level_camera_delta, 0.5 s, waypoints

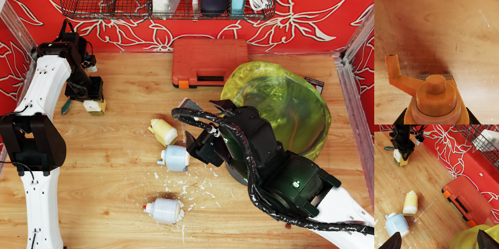R 20 522 284, -47 48 74, 63 -41 66, 76. L -318 781 505, 3 100 9, 100 -3 -3, 46. Camera 838, -2 89 47, 100 2 0

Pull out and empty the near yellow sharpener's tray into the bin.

R500501500500500500501 L499500500500500500524
